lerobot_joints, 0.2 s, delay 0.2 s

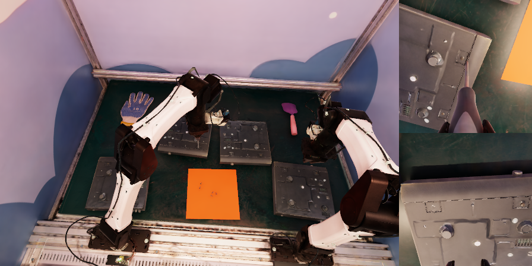R joints -5 93 77 -74 0 0, 285 -340 142, 0 0 -100, -12 -99 0, 20. L joints -32 126 127 -88 -1 41, 357 68 168, 5 -2 -100, -97 -25 -4, 26. Camera -92 43 851, 55 2 -84, 6 -100 2
{"right_j1.pos": -5.0, "right_j2.pos": 93.1, "right_j3.pos": 77.3, "right_j4.pos": -74.2, "right_j5.pos": -0.3, "right_j6.pos": 0.2, "right_grip.pos": 20, "left_j1.pos": -32.0, "left_j2.pos": 125.8, "left_j3.pos": 127.1, "left_j4.pos": -88.3, "left_j5.pos": -0.6, "left_j6.pos": 41.5, "left_grip.pos": 26}

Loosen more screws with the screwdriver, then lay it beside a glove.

{"right_j1.pos": -5.0, "right_j2.pos": 93.1, "right_j3.pos": 77.3, "right_j4.pos": -74.2, "right_j5.pos": -0.3, "right_j6.pos": 0.2, "right_grip.pos": 20, "left_j1.pos": -31.7, "left_j2.pos": 124.2, "left_j3.pos": 126.3, "left_j4.pos": -87.6, "left_j5.pos": -0.1, "left_j6.pos": 42.2, "left_grip.pos": 0}
